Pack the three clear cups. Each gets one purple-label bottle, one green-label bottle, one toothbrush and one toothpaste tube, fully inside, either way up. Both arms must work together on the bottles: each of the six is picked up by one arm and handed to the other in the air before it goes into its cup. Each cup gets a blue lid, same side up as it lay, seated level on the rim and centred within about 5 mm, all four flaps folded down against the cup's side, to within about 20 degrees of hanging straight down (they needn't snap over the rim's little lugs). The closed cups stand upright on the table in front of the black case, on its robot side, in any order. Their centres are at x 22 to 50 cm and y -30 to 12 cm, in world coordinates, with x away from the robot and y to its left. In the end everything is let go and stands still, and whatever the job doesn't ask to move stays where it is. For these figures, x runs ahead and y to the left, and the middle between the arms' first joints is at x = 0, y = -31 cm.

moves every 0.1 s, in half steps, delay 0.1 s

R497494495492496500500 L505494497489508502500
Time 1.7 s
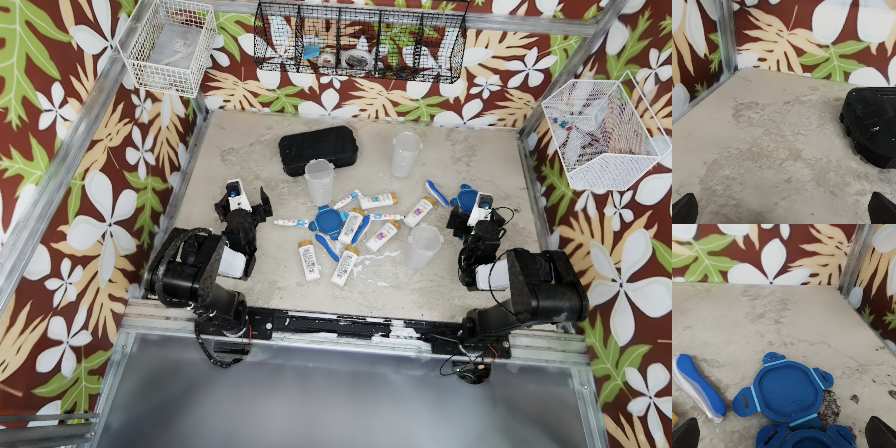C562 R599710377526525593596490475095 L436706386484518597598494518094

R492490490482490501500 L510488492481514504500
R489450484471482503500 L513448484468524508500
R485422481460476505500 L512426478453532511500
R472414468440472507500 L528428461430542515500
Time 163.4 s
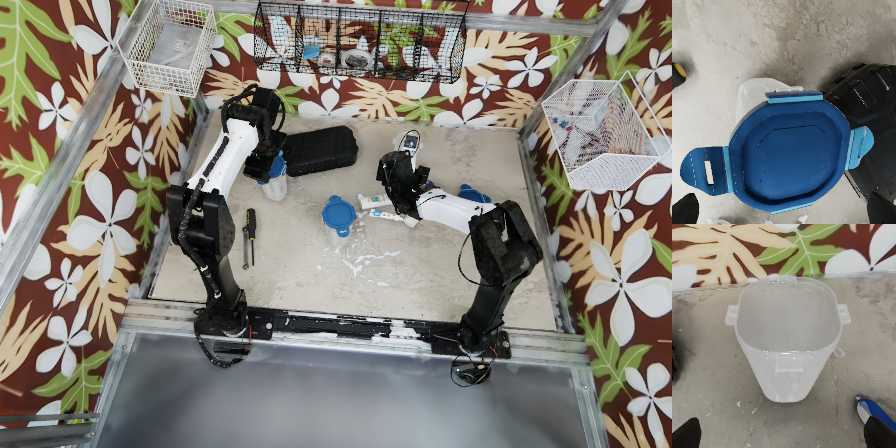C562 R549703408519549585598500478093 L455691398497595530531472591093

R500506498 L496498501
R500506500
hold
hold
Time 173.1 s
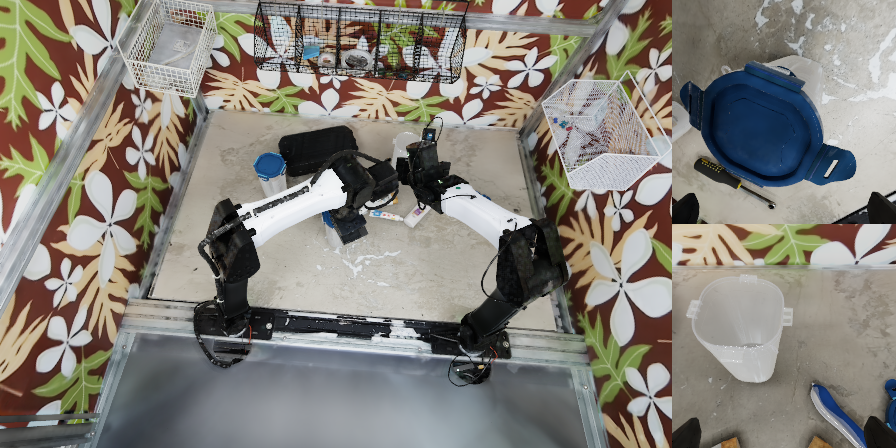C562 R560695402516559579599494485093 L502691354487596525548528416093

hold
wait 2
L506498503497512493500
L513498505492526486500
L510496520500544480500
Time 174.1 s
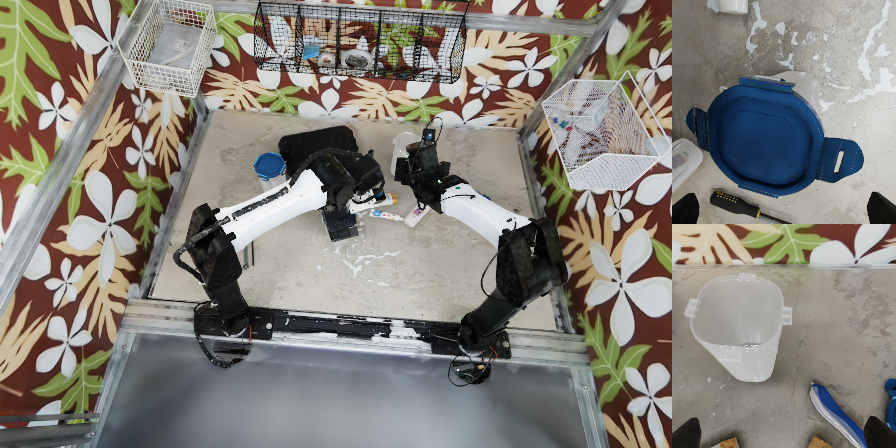C562 R560696402516559579599494484093 L501691357504596528527526407093

L508502522507516495500
L509500518505508497500
L505500515
L502500513
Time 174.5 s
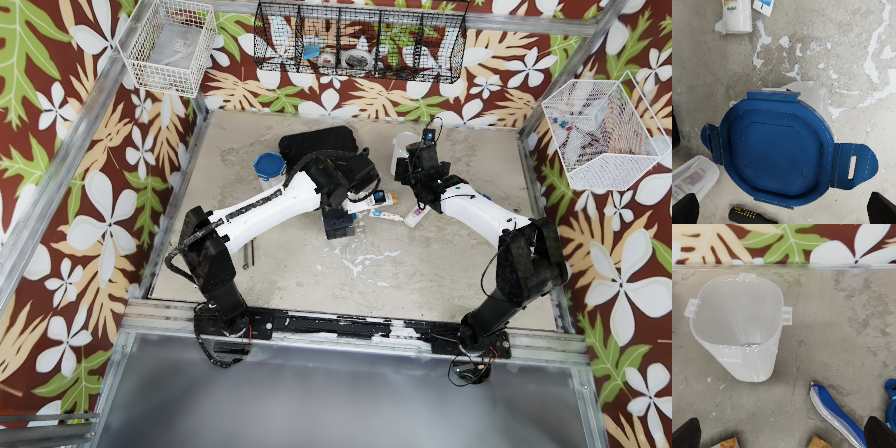C562 R560696402516559579599494484093 L501691358507595530520528406093

L500502512
L500502508
L501502504
hold
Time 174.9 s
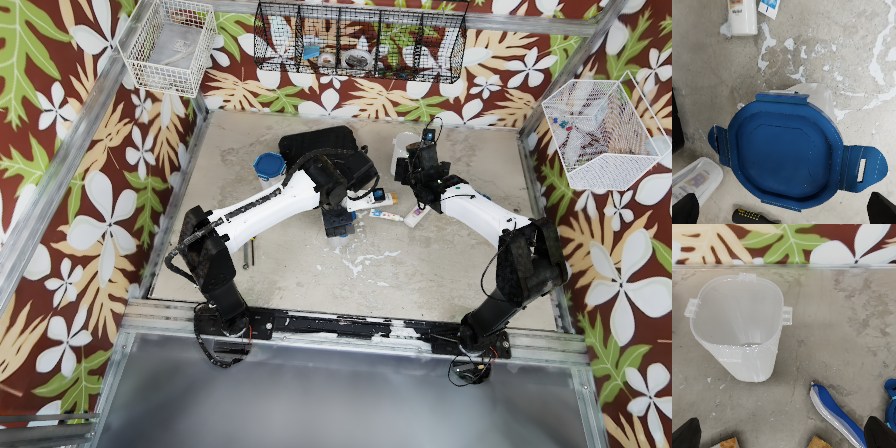C562 R560696402516559579599494484093 L501691360508595531520529406093

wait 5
L502506502
L503512505500500498500
L503520507
L503526505
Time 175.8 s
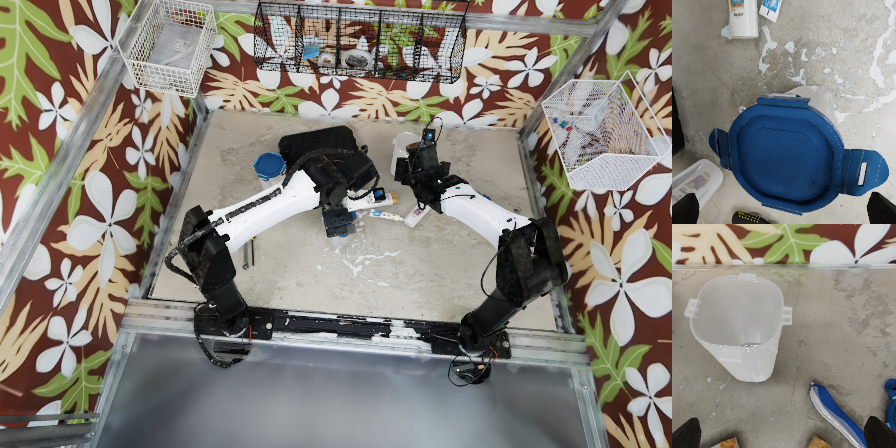C562 R560696402516559579599494484093 L502692360508595531521528406093

L503526505
L503524505
L503522505
L501518506500500500500
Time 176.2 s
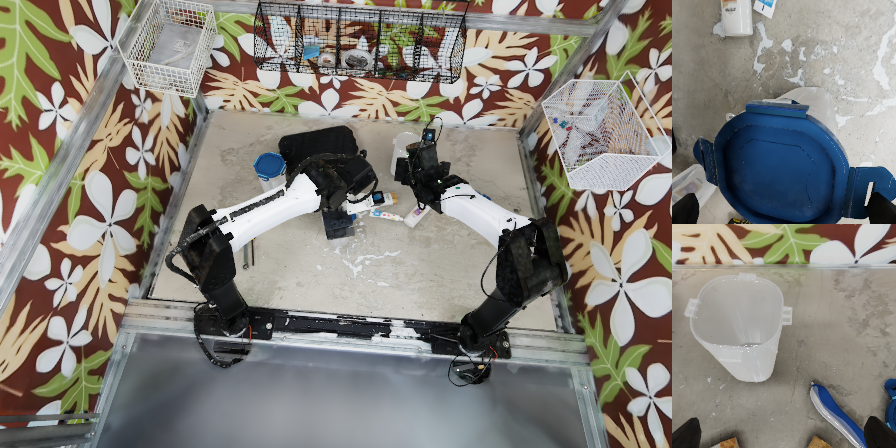C562 R560696402516559579599494484093 L502696360508595530521528406093

L501512504498500500500
L499508504494502499500
L501510504488502500500
L505510507484502499500
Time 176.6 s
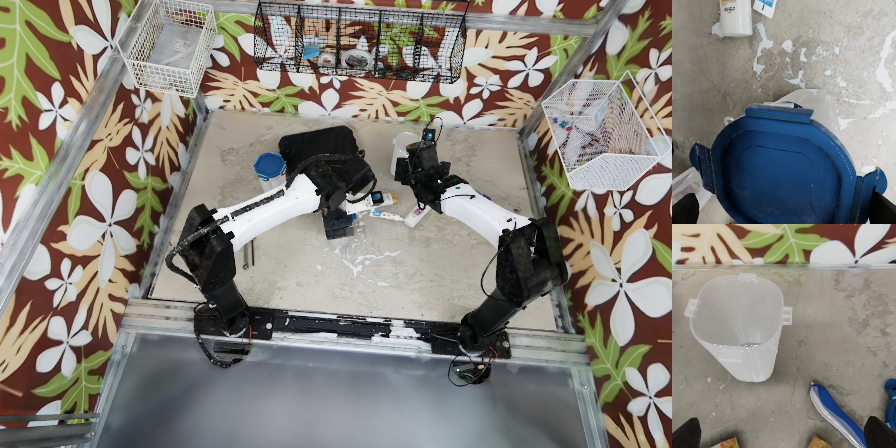C562 R560696402516559579599494484093 L501697361509595529521526406093

L509506508484502499500
L509500506484502497500
L507496505484502497500
L507496505484502497500
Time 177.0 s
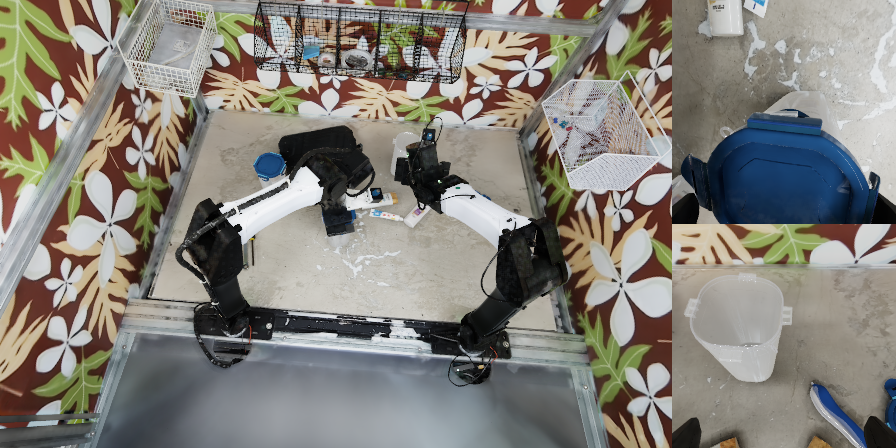C562 R560696402516559579599494484093 L502698363510597521522518404093

L506498503484502497500
L502498498484504499500
L501500496484504499500
L501500496484502497500
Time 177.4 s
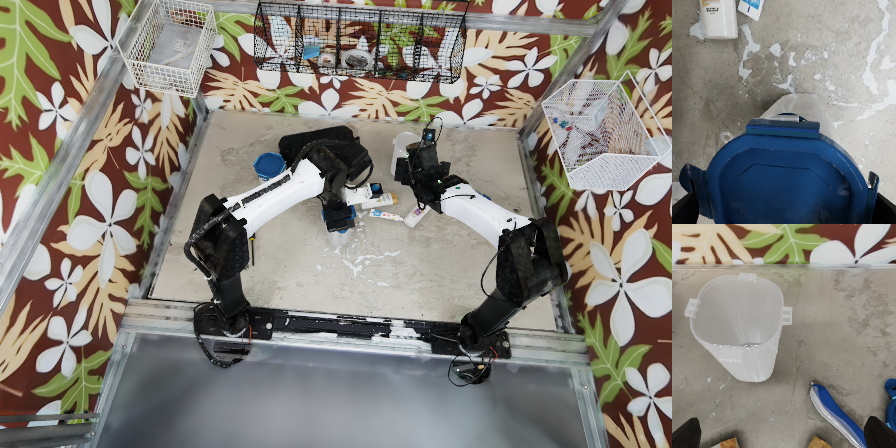C562 R560696402516559579599494484093 L502698364512598514522511403093

L499504496484502497500
L496504497484502497500
L497506495486502497500
L497510495486502497500
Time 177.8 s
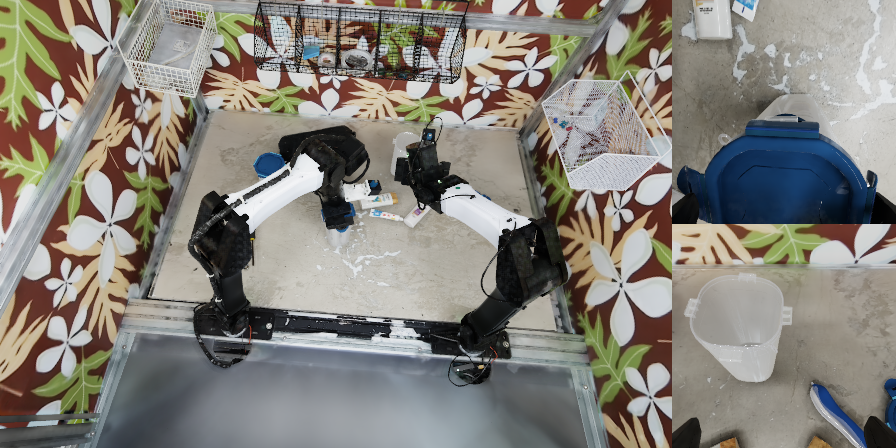C562 R560696402516559579599494484093 L502698364515598509522506403093

L498512491488502500500
L498516489489502502500
L499520485491502502500
L499524484491500502500
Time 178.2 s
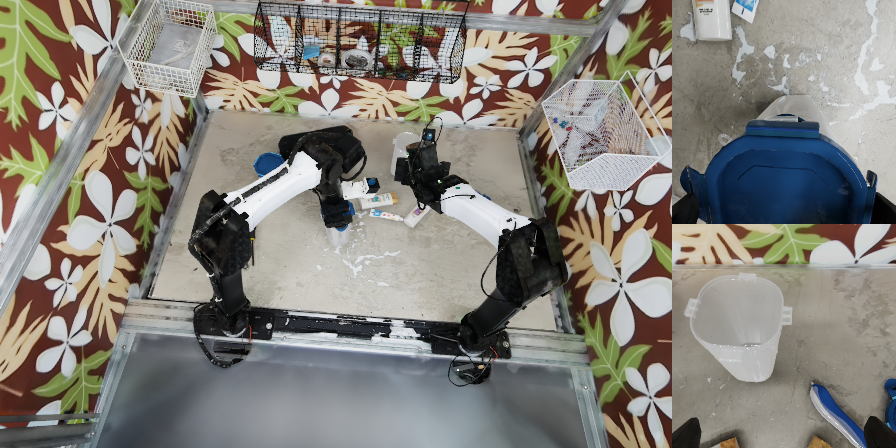C562 R560696402516559579599494484093 L502698365516598508522504403093

L499530482491500504500
L498532479491500504500
L500528480491502506500
L506518491495500505500
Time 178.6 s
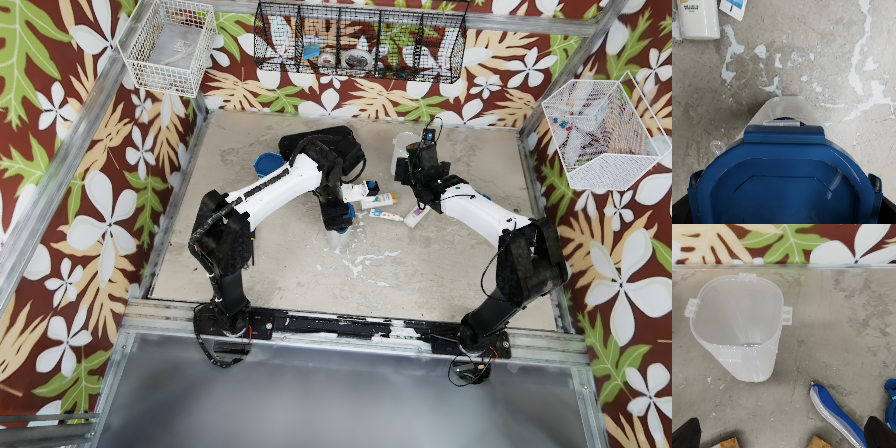C562 R560696402516559579599494484093 L502701363516599504522501402094

L511512498497500506500
L514510501499500506500
L512508500
L512506502
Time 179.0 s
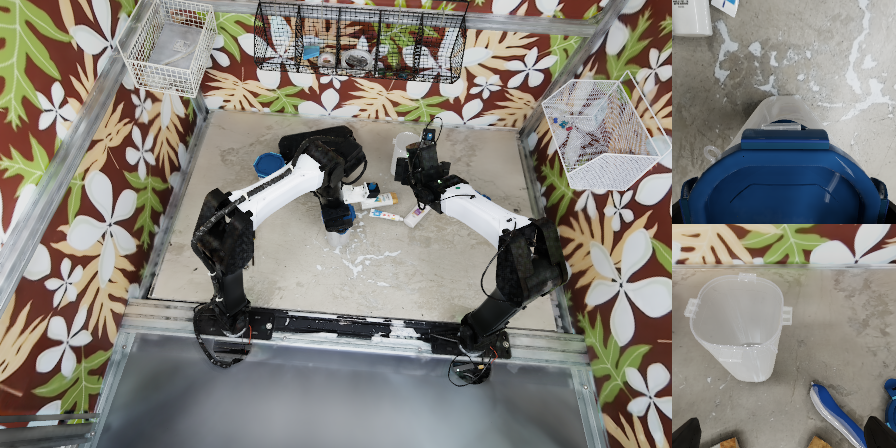C562 R560696402516559579599494484093 L502702363515599503522500402094

L508506500501500504495
L508506500500500502495
L508506500500500502495
L508506500500500502505
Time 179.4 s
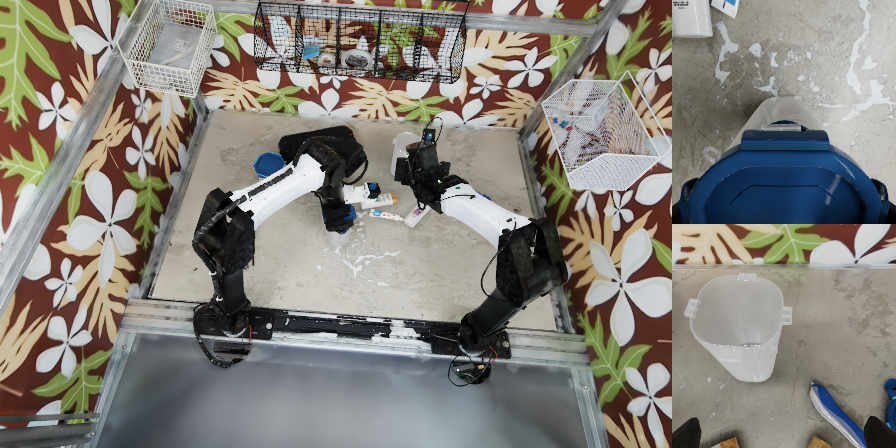C562 R560696402516559579599494484093 L502702363515599503522500402092

L508506500
L506506501
L506506499500500502505
L504504501500500500505
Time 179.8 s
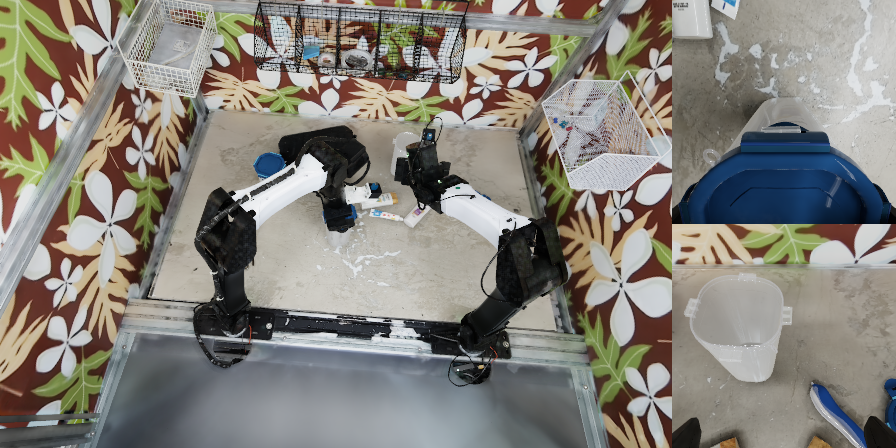C562 R560696402516559579599494484093 L503702363514599504522500402090

L502504500
L502504500
L502504500
L502504500
L502504500
L502504500
L502504500
L502504500
L502504500
L498496498498500502500
L497490495
L495470493
L493450493
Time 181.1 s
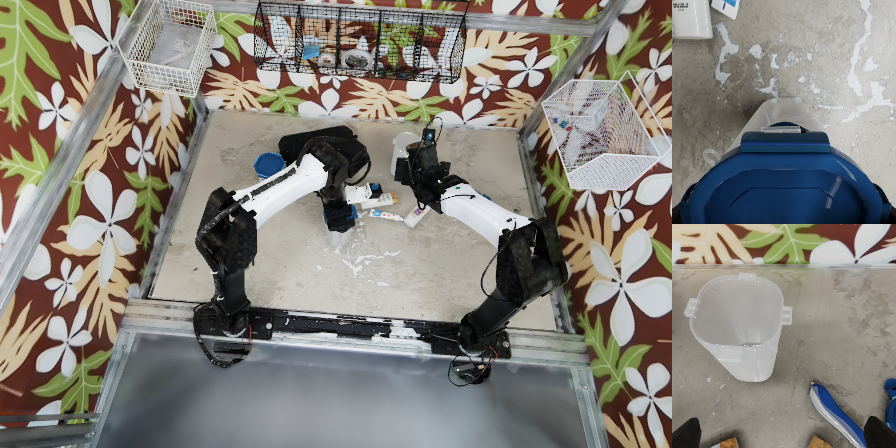C562 R560696402516559579599494484093 L503702363514599504522500402090

L481436494
L467422494
L432424495
L401434495503500496500
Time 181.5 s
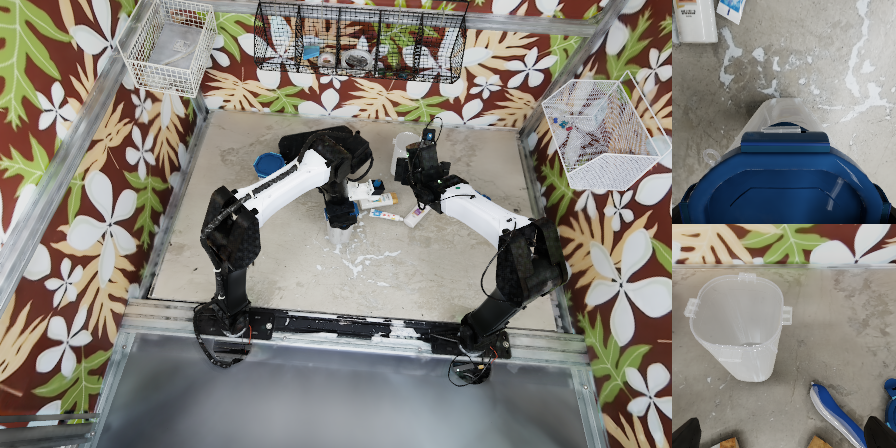C562 R560696402516559579599494484093 L503699364513599502521499402090

L371442495503496496500
L360444489505494497500
L374446488505496495500
L387454486505496495500
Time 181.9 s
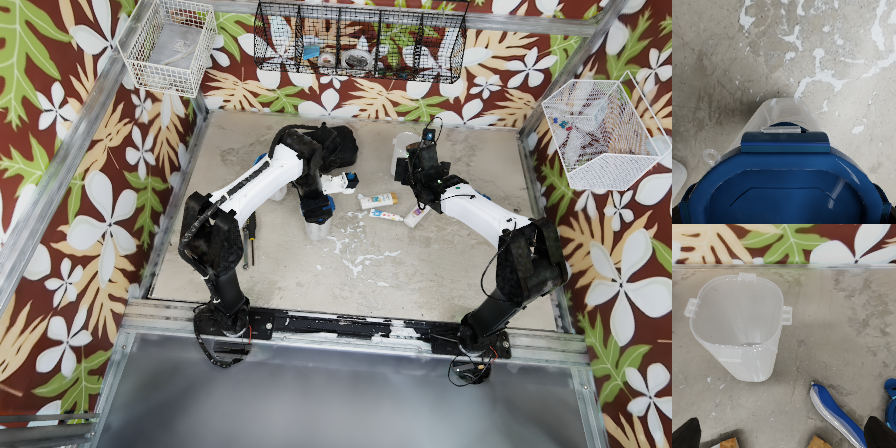C562 R560696402516559579599494484093 L484697366512599503528500404090

L411462487505496495500
L427468486505498495500
L452480487505500495500
L468490488507500495500
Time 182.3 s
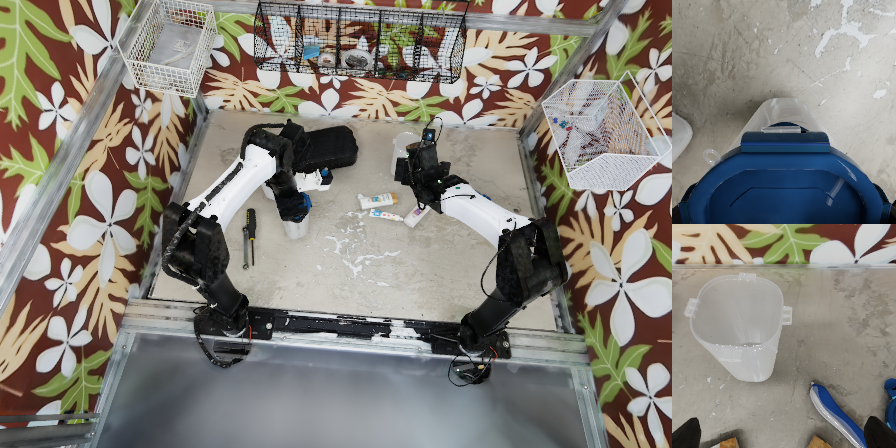C562 R560696402516559579599494484093 L472697367512599503533499405090

L482500488507502495500
L487504491507502493500
L489500492509500494500
L491502492507500495500
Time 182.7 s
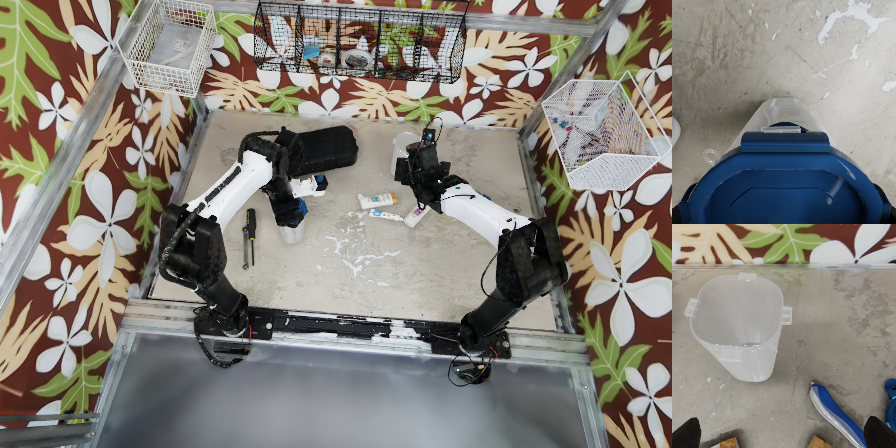C562 R560696402516559579599494484093 L470702365512599504533500405090

L491504494
L493506495
L493504497
L493504497
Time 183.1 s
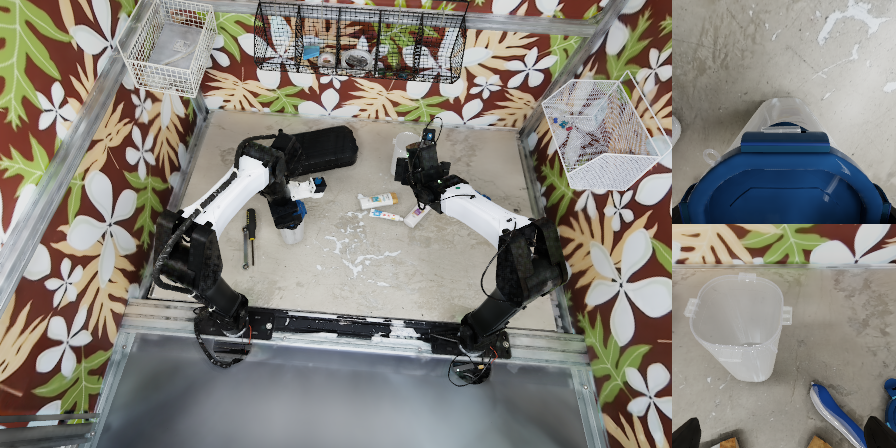C562 R560696402516559579599494484093 L470702365513599506533501405090

L493504497
L493504497
L493504497
L493504497
L493504497
L494504497
L493504497
L493504497
L493504497
L493504497
L493504497
R495500505504504501500 L493504497498500500514
R490500510509506504500 L494506497
R476510520515508505500 L493504497
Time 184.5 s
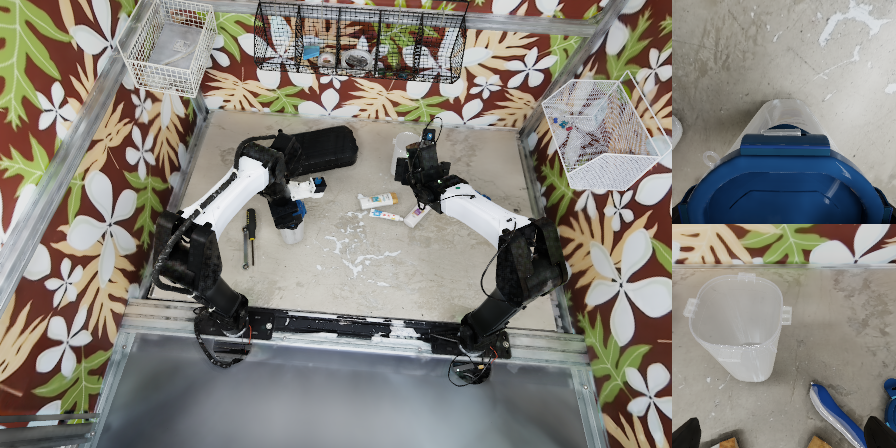C562 R560696402517559579598493483093 L470704366513599506533502405093

R460518527521508508500 L491490494
R447528531521508508500 L492484490
R449534533521508508500 L492484490
R468528539517508507500 L492476488498502502500
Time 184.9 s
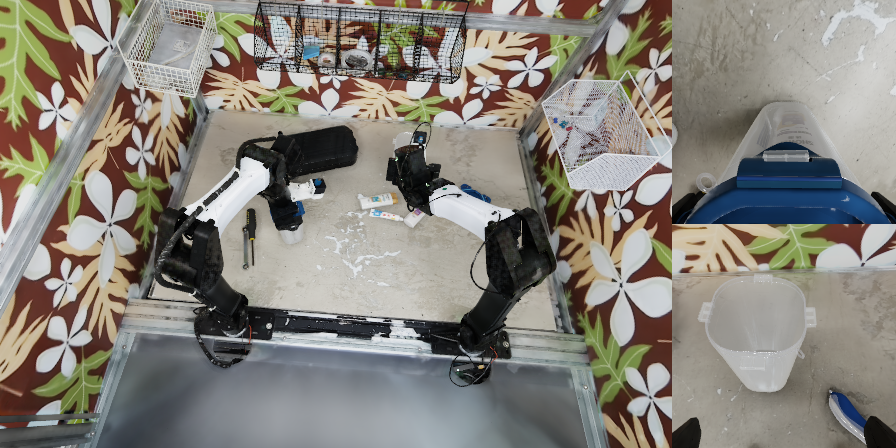C562 R553702406518555582598496481093 L469705365514599505533500405093

R483516546515506507500 L492470488
R499502557513504507500 L492452488
R505492568513502507500 L492436490
R510488575513502505500 L493432493
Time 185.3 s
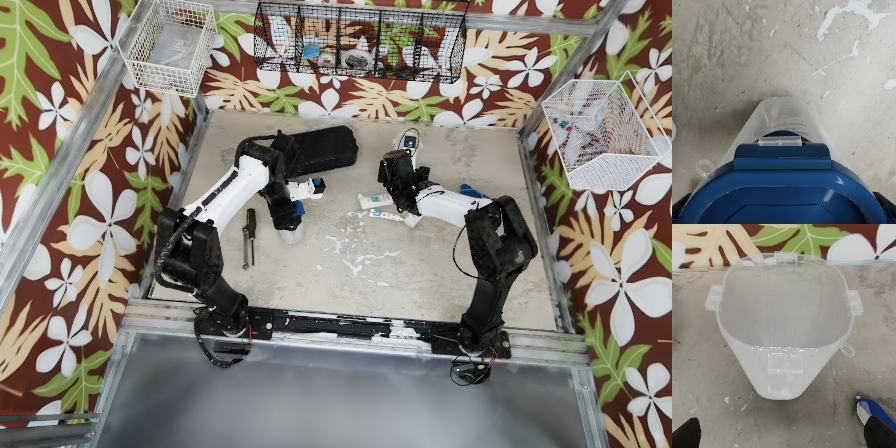C562 R551708412519553583598497479093 L469701365513599504532500405093

R514496576509500504500 L492436490
R507500567506498503500 L494452491500500500500
R503500560506496503500 L494466491
R498496542506496503500 L494478489
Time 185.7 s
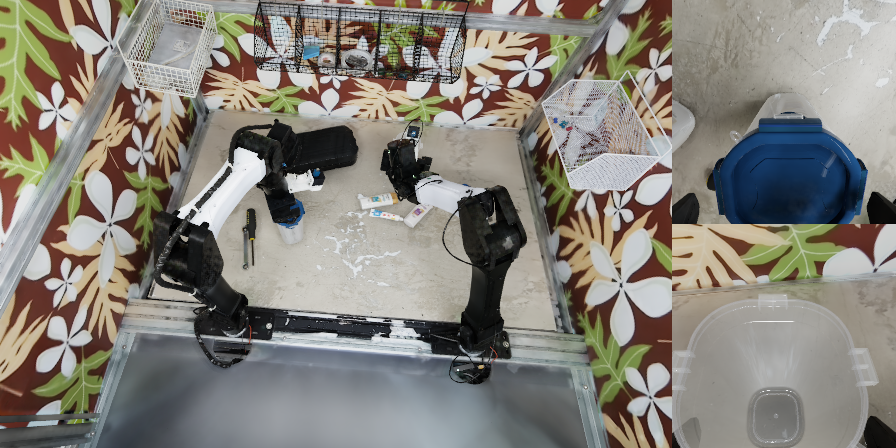C562 R555709421522551583597498476093 L469695366514599505532501405093

R496494532506496503500 L496480491
R494494521504496503495 L497482493
R493492517504496503495 L497482495
R493492513504496503494 L497482495
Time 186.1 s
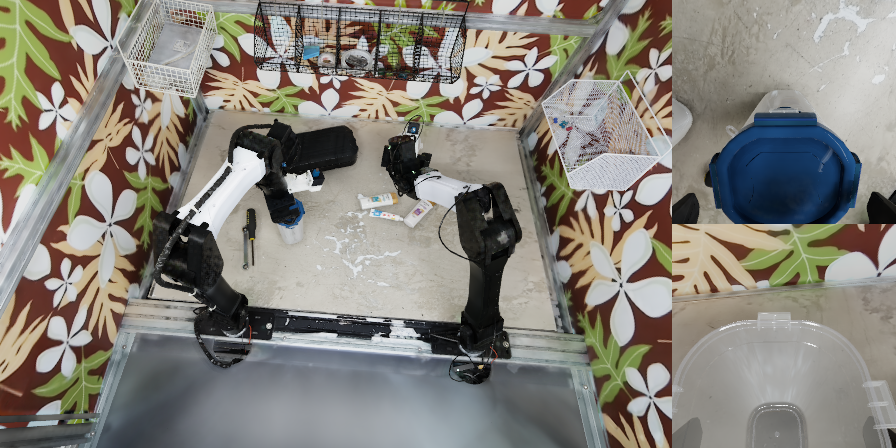C562 R555709425521551584597498476090 L469695365513599504532500405093

R496492511504496503494 L499482496
R496494511504496503494 L499486496
R496494509504496503494 L499490496
R496494509504496503494 L499494496
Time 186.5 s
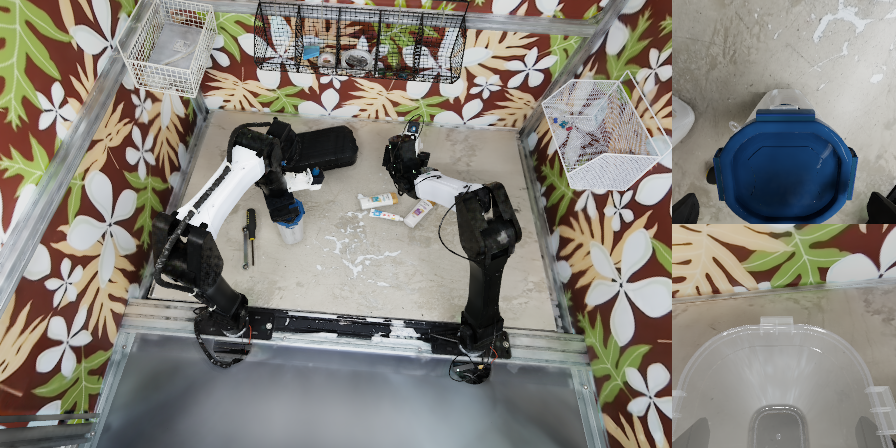C562 R555709425521551584597498477083 L468694365513599504532500405093

R495496505502498502494 L500494498
R497492504500498500494 L500494500
R498488500498500500494
R500472498498500500494
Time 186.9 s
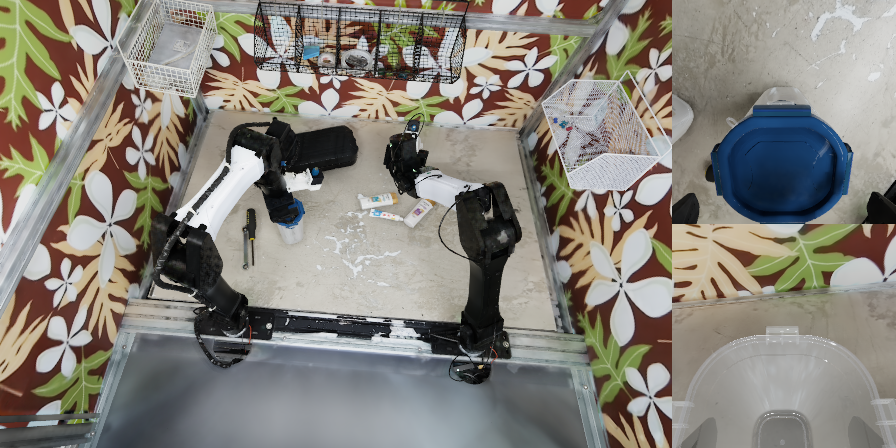C562 R554708426519550585598500478073 L468693364513599505532500405093

R501460494496500499494
R491448484498496500494
R480432476502492500495
R454430452504480501495
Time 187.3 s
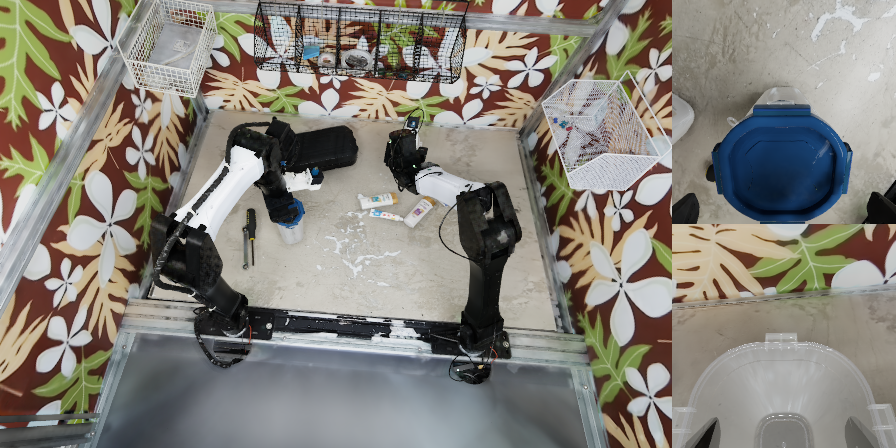C562 R554707426519552583598498479072 L468693364513599505532500405093

R432424432507472503507
R405440404507462503500
R393460392506456503500
R396474386506454501500
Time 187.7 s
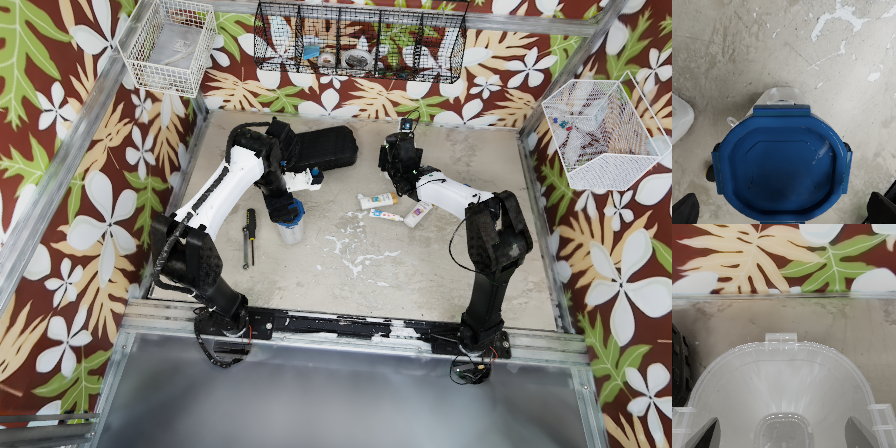C562 R542700415505552586600499495072 L468693364513599505532500405093

R404476386506454503500
R411470383507454503500
R411464381509454506500
R411468379507452505500
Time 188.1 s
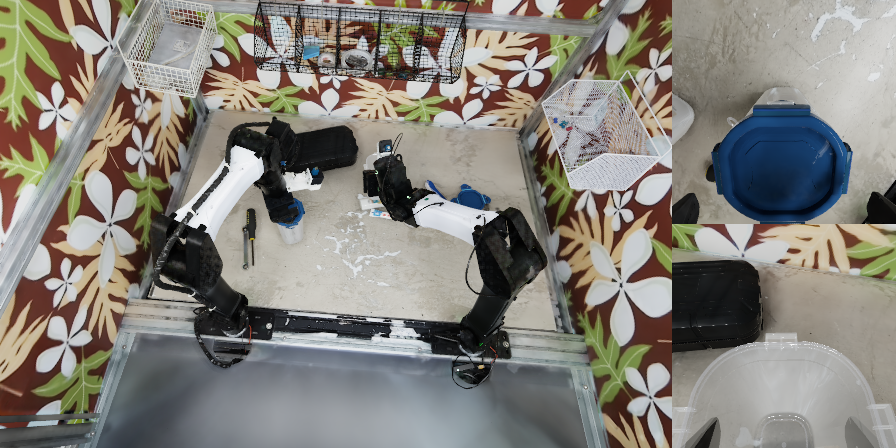C562 R528701396485553584598498519072 L468693364513599505532500405093

R414472377507452505500
R419476384507452505500
R422476389505454505500
R430476407505460505500
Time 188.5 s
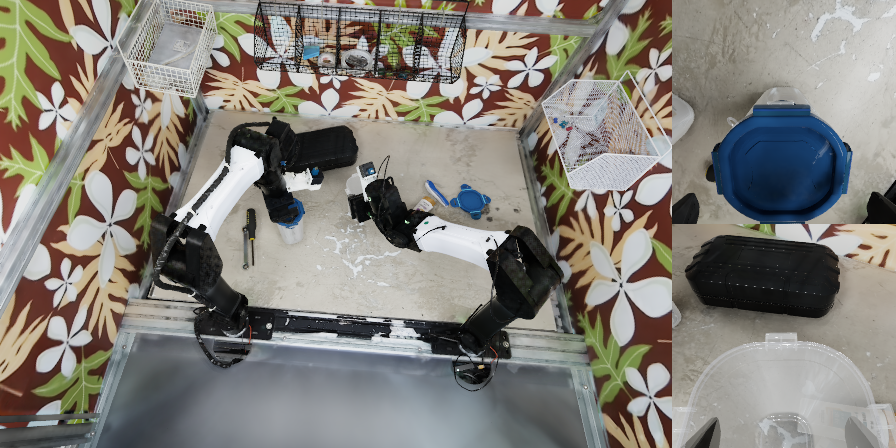C562 R514700378464553577590498543072 L468693364513599505532500405093

R438474419507464507500
R455482436507472507500
R465488448507478507500
R478498465507486507500
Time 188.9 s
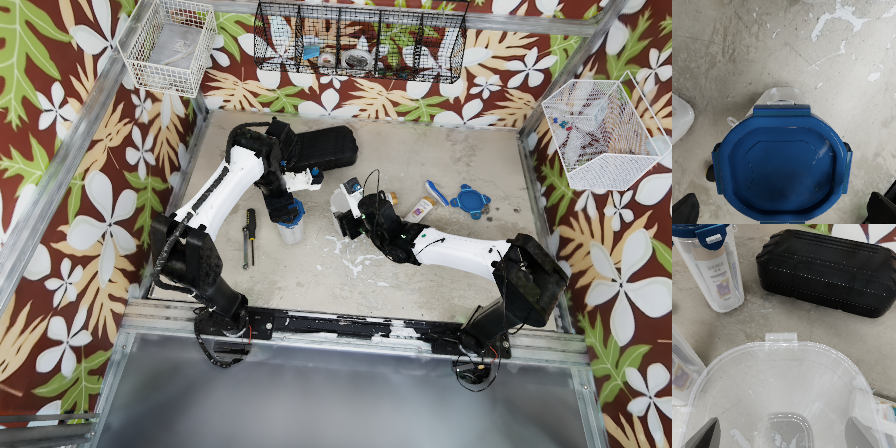C562 R506700368452552570582499557072 L468693364513599505532500405093

R485506475507492507500
R493520484505496507500
R494530489503496505500
R496536489
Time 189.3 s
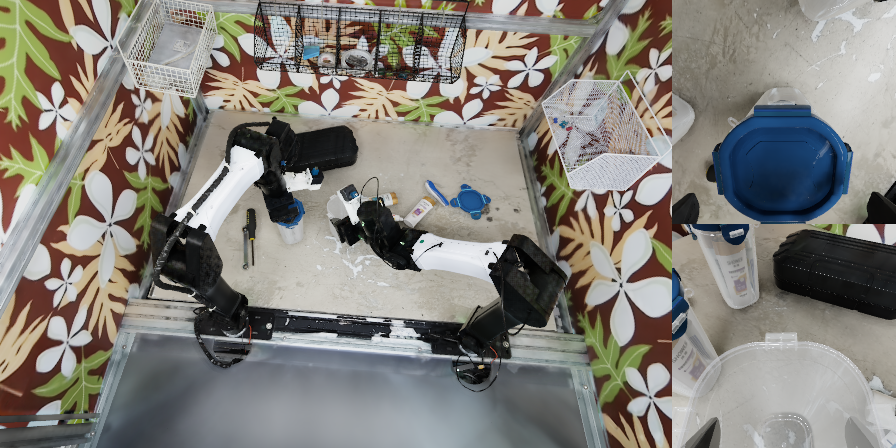C562 R504703367449550570581499559072 L468693365513599505532500405093

R498536489
R500522490
R500512490502498502500
R500508490
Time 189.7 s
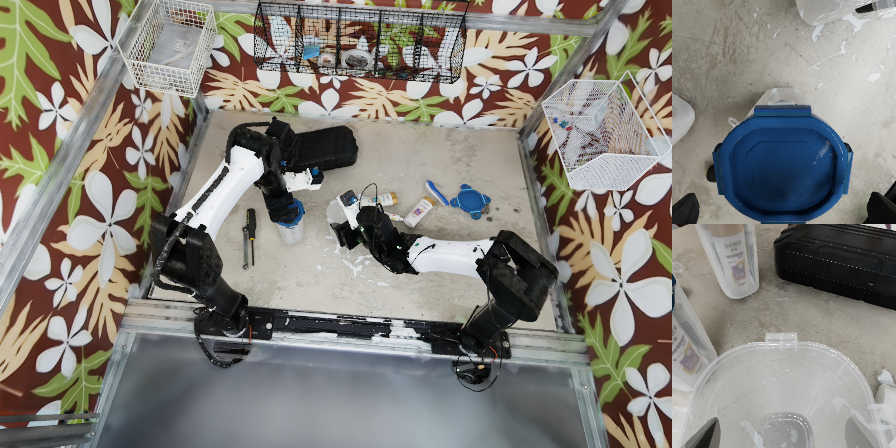C562 R504707366449550570580499560072 L468693365513599505532500405093

R502508488
R502508488
R502508488
R502508488
R502508488
R502508488
R502508490
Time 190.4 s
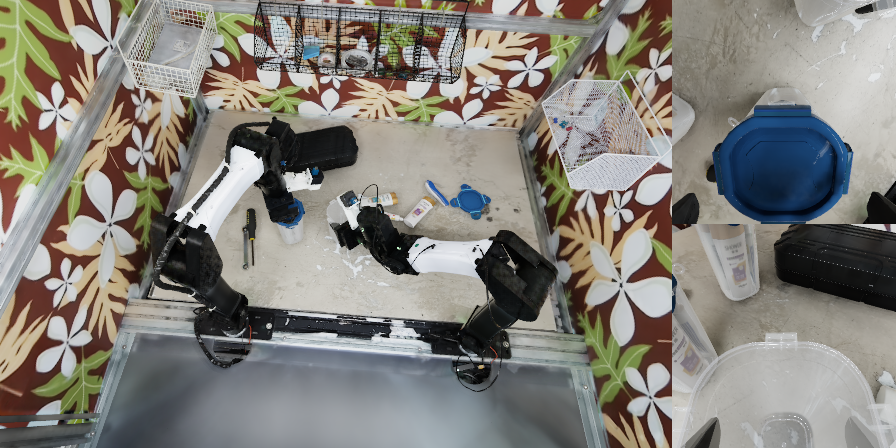C562 R504707366448549570580500560072 L468693365513599505532500405093

R502508490
R503508493
R503508493
R505508495
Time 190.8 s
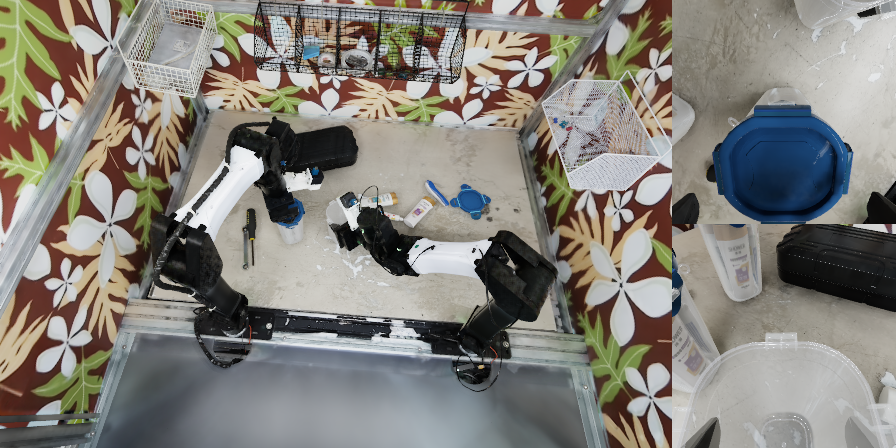C562 R504707366447548570580500560072 L468693365513599505532500405093

R505508495
R505508495
R505508497
R505508497
R505508497
R504508499
R504508499
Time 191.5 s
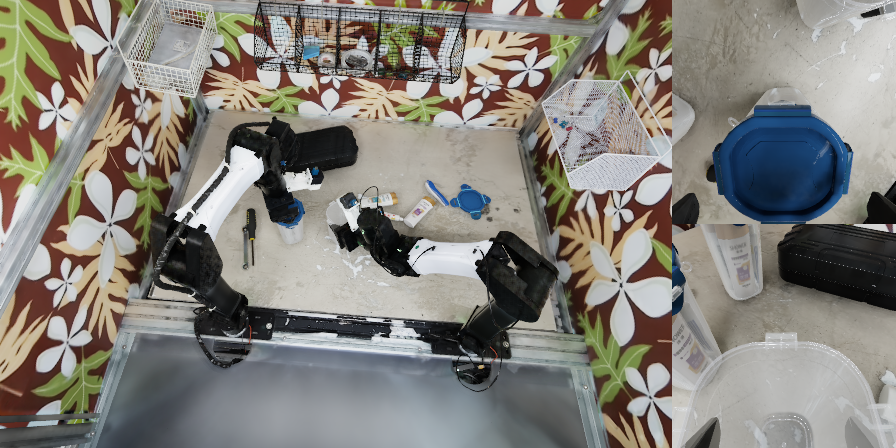C562 R504707365447549570580500560072 L468693365513599505532500405093

R502508498
R502506498
R502506498
R502506498
R502506498
R502506500
R502506500
R502506500
R502504500
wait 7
R500502500500500500523
R500504500500500500523
R497494506503502505514
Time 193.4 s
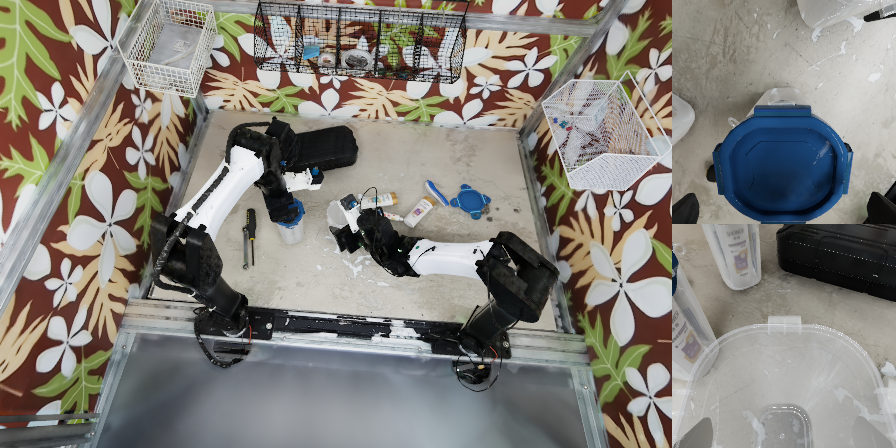C562 R505711364450553568580498560086 L468693365513599505532500405093

R485466515510502512500
R488456510511502514500
R493456503511502514500
R510454482510502512500
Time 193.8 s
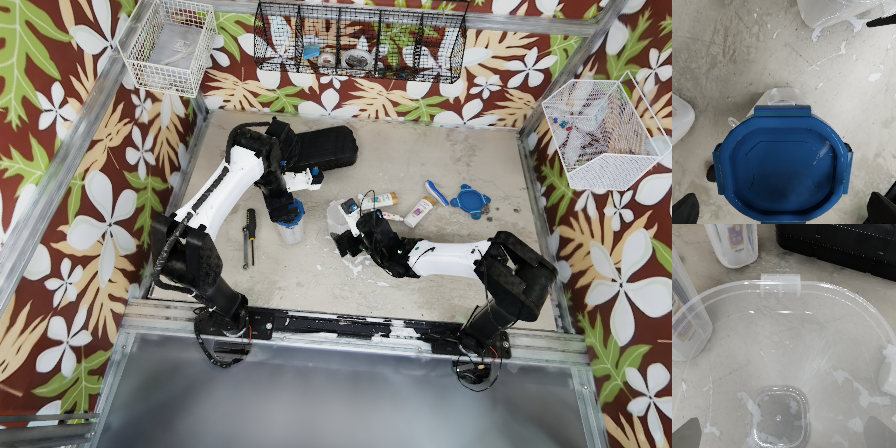C562 R507714363451556567580497560093 L468693365513599505532500405093

R526450462508502512500
R539448448506502509500
R545452446503502507500
R555472458493506503500
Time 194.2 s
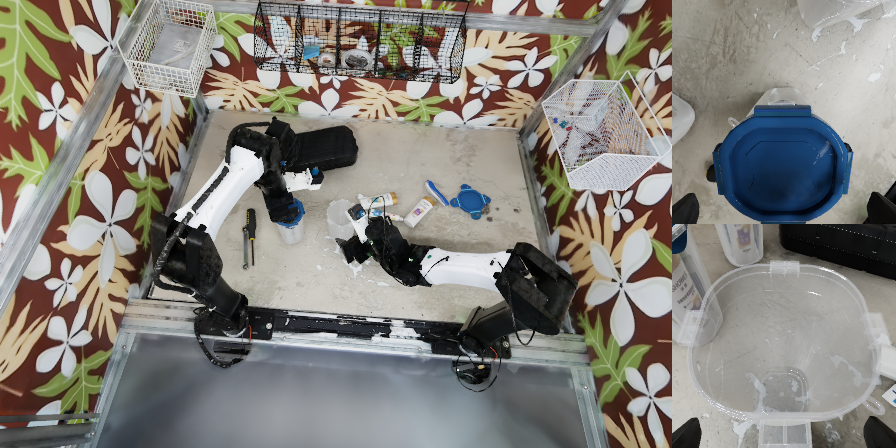C562 R511710356449555567579498561093 L468693365513599505532500405093

R563492469484508497500
R569504491476516495495
R573514504468520496495
R572514516465528499491
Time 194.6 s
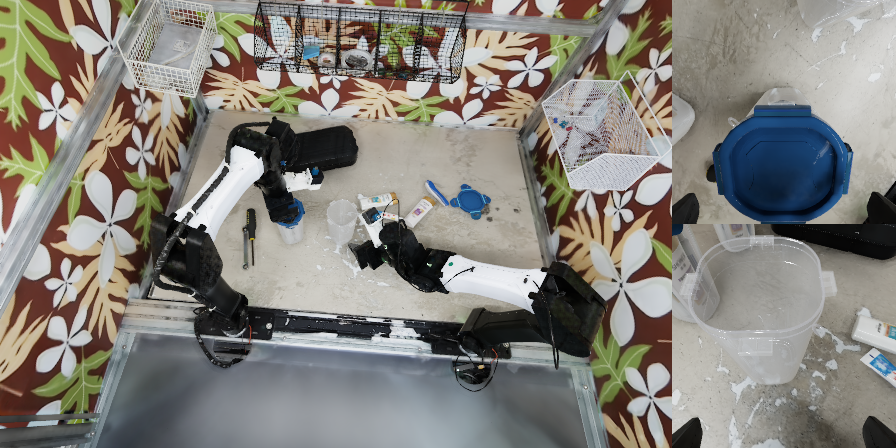C562 R522710352455563564582502557089 L468693365513599505532500405093

R563502522465532503493
R549486530468536510492
R544482537469540512495
R541490539469542512494
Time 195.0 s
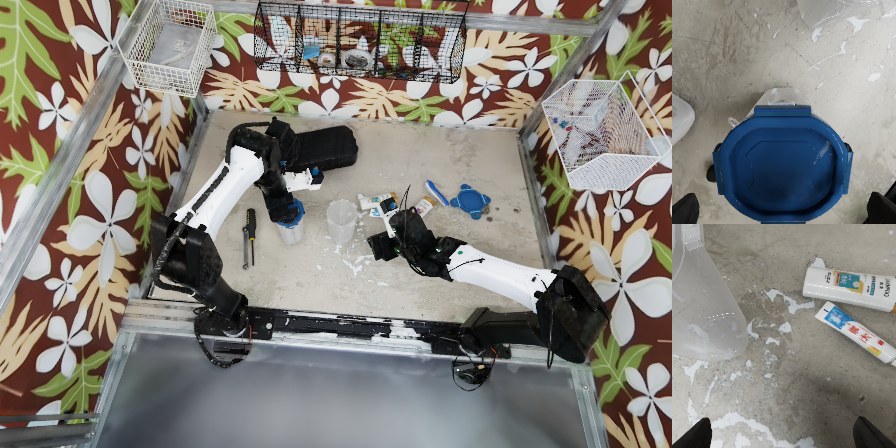C562 R533711357467574559592510539079 L468693365513599505532500405093

R542500537468544510500
R544502535468548508493
R544500535470550506495
R550500538468556506493
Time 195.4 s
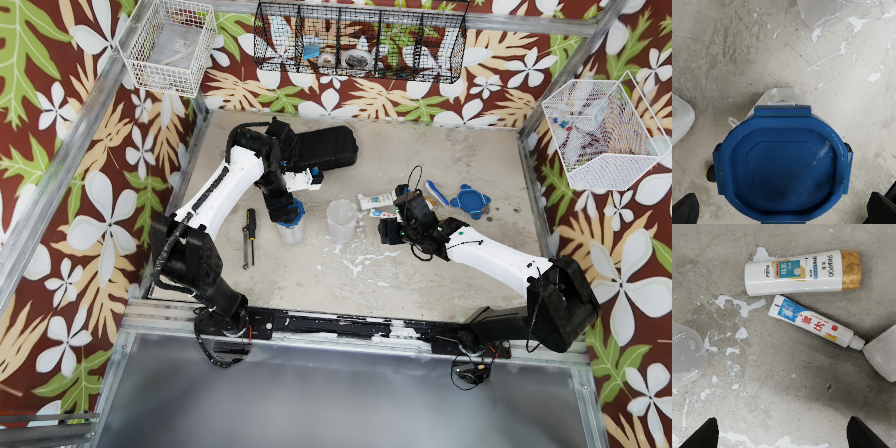C562 R541713363479583552598517513071 L468693365513599505532500405093

R557502542467562504495
R572504551461574501493
R583506557458584496495
R593510559455590491500
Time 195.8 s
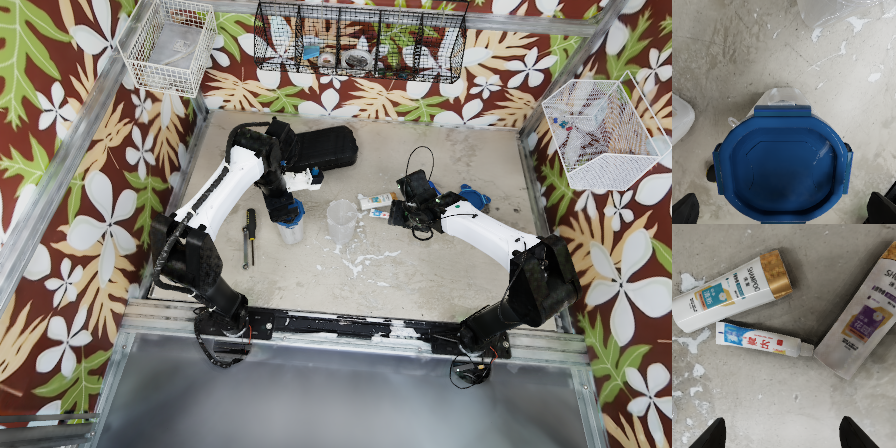C562 R550714372494592539596516476063 L468693365513599505532500405093

R601512556454594487500
R585508543464576487500
R565504533474556487500
R539498508484532489500
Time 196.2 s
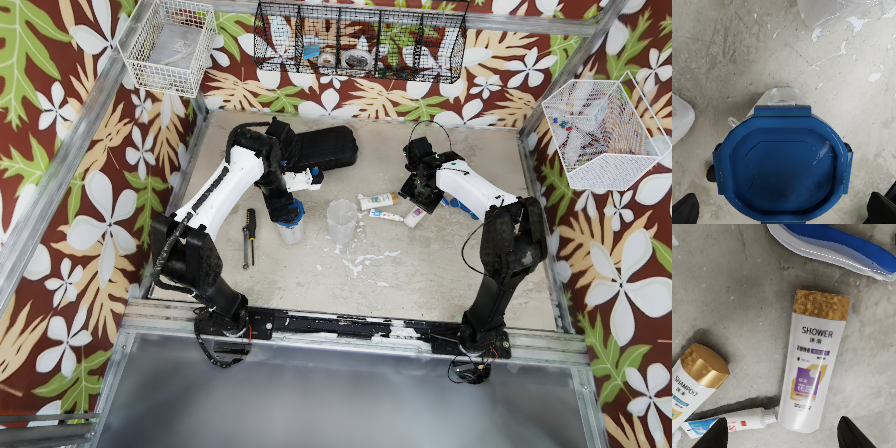C562 R562717385509598520578505438063 L468693365513599505532500405093

R523494496491518492500
R514494491495508493500
R513494496499506494500
R510492500501504494500
